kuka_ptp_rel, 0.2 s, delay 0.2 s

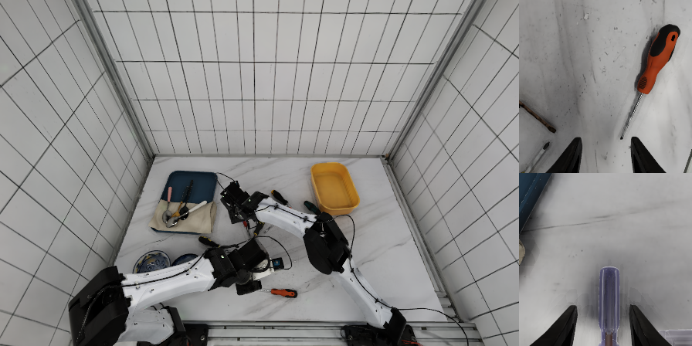R joints 49 146 125 -41 14 26, 416 131 30, 48 20 -86, 36 -93 -2, 49. L joints -57 75 42 -35 -1 20, 157 68 70, 22 -32 -92, -96 -24 -15, 47. Camera -115 53 891, 65 0 -76, 0 -100 0

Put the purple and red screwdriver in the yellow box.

R: PTP_REL {A1 0.25, A2 0.11, A3 -0.35, A4 0.33, A5 0.53, A6 0.17}
R: GRIP(40.6)
L: GRIP(46.0)
